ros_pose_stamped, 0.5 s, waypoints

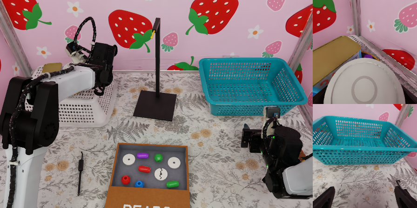R 366 -330 93, 94 -13 -31, -10 -99 11, 95. L 572 293 146, 60 69 -41, 76 -65 0, 94. Camera -119 0 714, 69 1 -73, 1 -100 0
right_pose: {position: {x: 0.3661, y: -0.3304, z: 0.0934}, orientation: {x: 0.808, y: -0.009, z: 0.584, w: 0.077}}
right_gripper: {position: 0.0950}
left_pose: {position: {x: 0.5721, y: 0.2930, z: 0.1457}, orientation: {x: -0.763, y: -0.347, z: -0.495, w: 0.228}}
left_gripper: {position: 0.0940}

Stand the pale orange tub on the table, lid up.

right_pose: {position: {x: 0.3662, y: -0.3304, z: 0.0937}, orientation: {x: 0.808, y: -0.009, z: 0.584, w: 0.077}}
left_pose: {position: {x: 0.5736, y: 0.2927, z: 0.1488}, orientation: {x: -0.761, y: -0.349, z: -0.498, w: 0.225}}
left_gripper: {position: 0.0927}
